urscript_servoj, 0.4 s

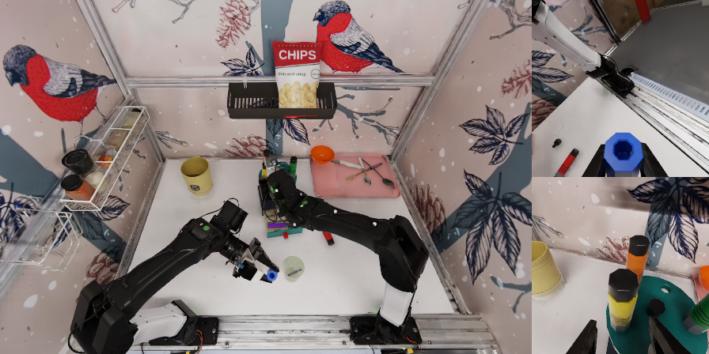R joints 49 106 81 3 28 9, 426 47 234, 89 29 -34, 32 -95 3, 44. L joints -37 68 53 -50 66 96, 98 43 223, -41 -83 -38, -68 56 -48, 26. Camera -131 57 885, 65 0 -76, 0 -100 0
servoj([0.8535, 1.8461, 1.4072, 0.0486, 0.4873, 0.1564]) # right
rq_move(119) # right
servoj([-0.6428, 1.1866, 0.9193, -0.8788, 1.1507, 1.6701]) # left
rq_move(176) # left

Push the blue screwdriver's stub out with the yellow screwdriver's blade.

servoj([0.8418, 1.8879, 1.4516, 0.0483, 0.4857, 0.1541]) # right
rq_move(120) # right
rq_move(255) # left
